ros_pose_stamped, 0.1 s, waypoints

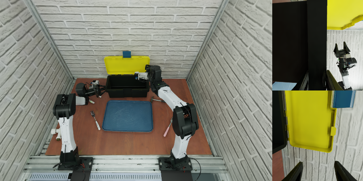R 559 -144 291, 95 21 -25, 24 4 97, 58. L 519 186 119, 36 -93 -1, 2 0 100, 27. Camera -121 -58 895, 62 -1 -78, 0 -100 1
right_pose: {position: {x: 0.5593, y: -0.1436, z: 0.2911}, orientation: {x: 0.500, y: 0.611, z: 0.482, w: 0.380}}
right_gripper: {position: 0.0580}
left_pose: {position: {x: 0.5195, y: 0.1864, z: 0.1193}, orientation: {x: 0.696, y: 0.137, z: 0.121, w: 0.695}}
left_gripper: {position: 0.0272}

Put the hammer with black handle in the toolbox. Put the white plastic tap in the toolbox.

right_pose: {position: {x: 0.5293, y: -0.1836, z: 0.2211}, orientation: {x: 0.592, y: 0.676, z: 0.359, w: 0.250}}
right_gripper: {position: 0.0422}
left_pose: {position: {x: 0.5175, y: 0.1884, z: 0.1193}, orientation: {x: 0.699, y: 0.111, z: 0.102, w: 0.699}}
left_gripper: {position: 0.0000}
